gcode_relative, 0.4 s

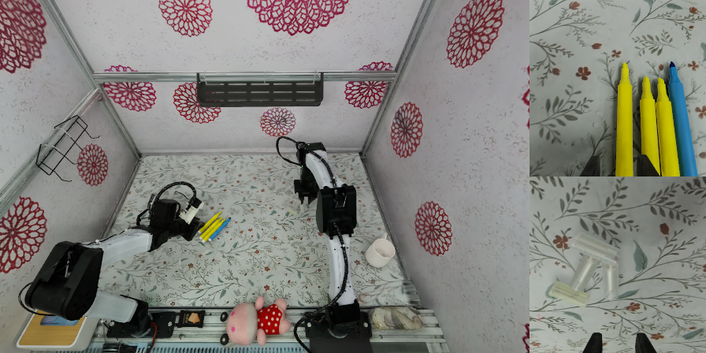R 418 -244 72, -15 -1 -99, -1 -100 1, 24. L 333 174 52, 56 -43 -71, -61 -80 1, 26. Camera -124 -91 875, 64 1 -77, 0 -100 -1

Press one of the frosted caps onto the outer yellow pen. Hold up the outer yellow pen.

T1 G91 G1 X0.7 Y0.0 Z-3.5 A0.0 B0.0 C0.1 S23.8
T2 G91 G1 X0.3 Y-0.2 Z-1.3 A0.0 B0.0 C0.0 S26.3
